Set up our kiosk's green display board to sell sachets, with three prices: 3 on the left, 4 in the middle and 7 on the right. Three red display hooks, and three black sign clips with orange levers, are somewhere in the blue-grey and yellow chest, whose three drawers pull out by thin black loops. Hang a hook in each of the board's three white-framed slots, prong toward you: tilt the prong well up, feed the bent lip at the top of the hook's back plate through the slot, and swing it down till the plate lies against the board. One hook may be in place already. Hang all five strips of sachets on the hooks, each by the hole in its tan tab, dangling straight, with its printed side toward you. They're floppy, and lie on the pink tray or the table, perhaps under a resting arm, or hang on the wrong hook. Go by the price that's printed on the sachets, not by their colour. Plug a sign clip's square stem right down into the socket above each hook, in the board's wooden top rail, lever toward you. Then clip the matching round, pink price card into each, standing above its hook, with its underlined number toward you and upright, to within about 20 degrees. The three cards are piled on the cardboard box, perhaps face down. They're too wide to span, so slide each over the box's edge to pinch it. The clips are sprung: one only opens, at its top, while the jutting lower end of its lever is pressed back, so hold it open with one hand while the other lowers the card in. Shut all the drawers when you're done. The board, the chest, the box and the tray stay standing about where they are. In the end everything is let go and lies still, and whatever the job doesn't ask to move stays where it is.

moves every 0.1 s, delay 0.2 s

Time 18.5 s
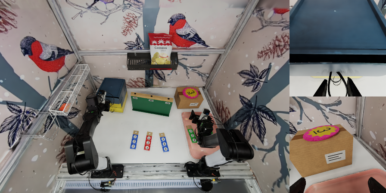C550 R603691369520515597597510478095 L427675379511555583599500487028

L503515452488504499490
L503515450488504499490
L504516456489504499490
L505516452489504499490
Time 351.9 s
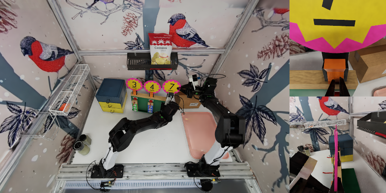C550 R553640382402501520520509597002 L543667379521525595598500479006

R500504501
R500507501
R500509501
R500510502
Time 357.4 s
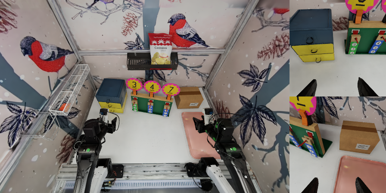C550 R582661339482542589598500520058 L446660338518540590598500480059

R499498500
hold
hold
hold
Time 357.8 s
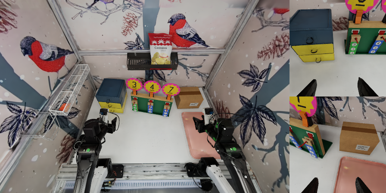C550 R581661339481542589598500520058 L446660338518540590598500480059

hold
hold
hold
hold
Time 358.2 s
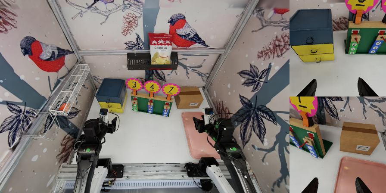C550 R581661339481541589598500521058 L446660338518540590598500480059

hold
hold
hold
hold
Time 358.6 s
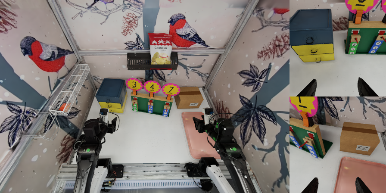C550 R581661339481541589598500521058 L446660338518540590598500480059

hold
hold
hold
hold
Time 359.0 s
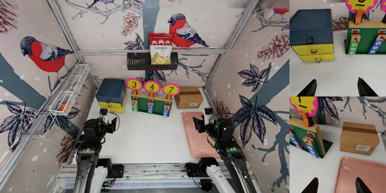C550 R581661339481541589598500521058 L446660338518540590598500480059

done
